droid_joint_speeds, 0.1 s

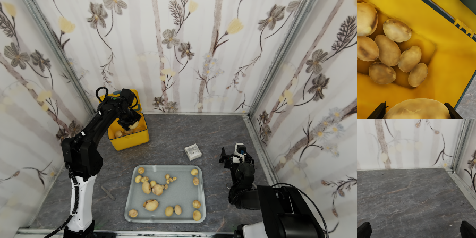R joints -2 87 12 67 4 0, 366 -327 131, 98 -10 -15, -10 -100 1, 95. L joints -11 132 131 -69 0 -63, 516 207 151, 34 -4 -94, 73 -62 28, 62. Camera -44 -50 803, 68 0 -73, 1 -100 1

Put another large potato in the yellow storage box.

[0.00, 0.00, 0.00, 0.00, 0.00, 0.00, 0.00, 0.05, 0.02, -0.27, 0.28, 0.03, 0.05, 0.40]
